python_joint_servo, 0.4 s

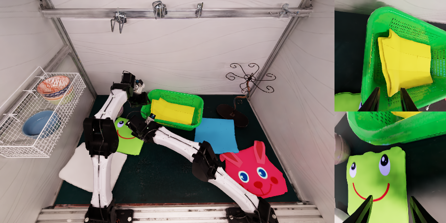R joints 57 156 150 -51 19 74, 396 198 65, 55 25 -80, -26 -86 -44, 64. L joints -7 133 125 -52 24 -7, 552 173 150, 40 -46 -79, -19 -89 42, 31. Camera -58 60 793, 64 -1 -77, -1 -100 0
right.servo_j([0.992, 2.729, 2.615, -0.888, 0.324, 1.297])
right.gripper.move(0.064)
left.servo_j([-0.114, 2.324, 2.185, -0.914, 0.424, -0.127])
left.gripper.move(0.031)

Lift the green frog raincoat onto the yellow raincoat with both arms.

right.servo_j([0.991, 2.726, 2.612, -0.886, 0.321, 1.299])
left.servo_j([-0.114, 2.337, 2.196, -0.920, 0.422, -0.125])
left.gripper.move(0.032)
